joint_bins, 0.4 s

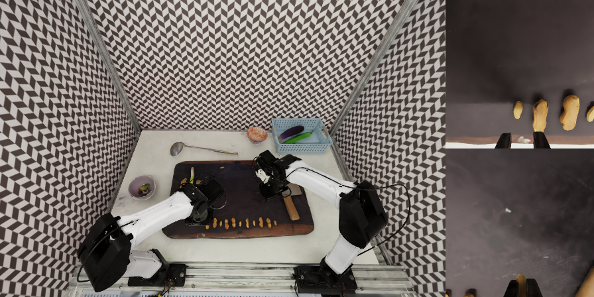R joints 33 101 75 -60 1 8, 281 -121 86, 5 2 -100, 43 -90 0, 8. L joints -44 78 50 -58 -5 -46, 176 155 81, 10 0 -99, 4 -100 0, 18. Camera -101 74 865, 63 0 -77, 1 -100 1

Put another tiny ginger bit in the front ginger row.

137 87 76 137 133 172 0 128 128 128 128 128 128 46
